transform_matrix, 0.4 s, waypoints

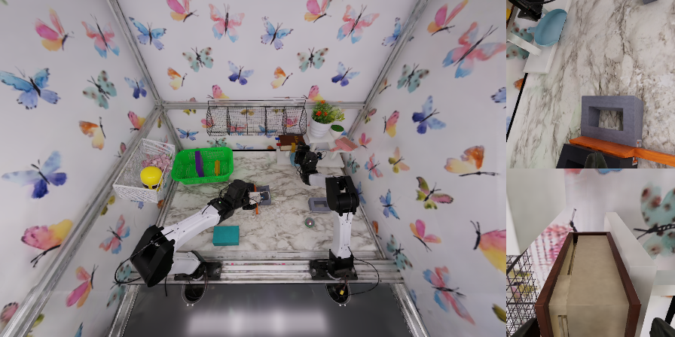R 625 -227 184, 100 6 -3, -3 0 -100, 74. L 292 38 185, 56 -62 -55, -79 -19 -59, 0. Camera -124 59 888, 64 0 -77, 0 -100 0
right matrix: 0.057 -0.028 0.998 0.625 -0.998 0.002 0.057 -0.227 -0.003 -1.000 -0.028 0.184; gripper: 0.074
left matrix: -0.258 -0.786 0.562 0.292 -0.761 -0.194 -0.619 0.038 0.595 -0.588 -0.548 0.185; gripper: 0.000

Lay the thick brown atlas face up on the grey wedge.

right matrix: 0.058 -0.026 0.998 0.625 -0.998 0.001 0.058 -0.226 -0.003 -1.000 -0.026 0.187; gripper: 0.058
left matrix: -0.262 -0.784 0.562 0.292 -0.759 -0.193 -0.622 0.037 0.596 -0.589 -0.545 0.186
